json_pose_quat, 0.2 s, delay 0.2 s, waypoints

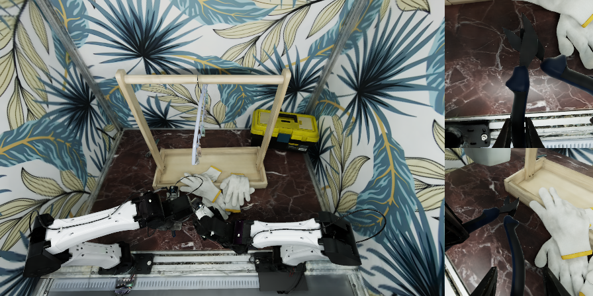R 143 17 149, 59 57 -58, 70 -72 1, 47. L 125 114 144, 25 -1 -97, -8 -100 -1, 15. Camera -107 -60 888, 62 -2 -78, -1 -100 2
{"right": {"position": [0.143, 0.017, 0.149], "rotation": [0.168, -0.821, -0.337, -0.429], "gripper": 0.047}, "left": {"position": [0.125, 0.114, 0.144], "rotation": [0.001, -0.991, 0.038, -0.126], "gripper": 0.015}}

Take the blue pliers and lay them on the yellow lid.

{"right": {"position": [0.148, 0.025, 0.143], "rotation": [0.176, -0.815, -0.348, -0.428]}, "left": {"position": [0.125, 0.115, 0.144], "rotation": [-0.001, -0.991, 0.039, -0.127], "gripper": 0.000}}
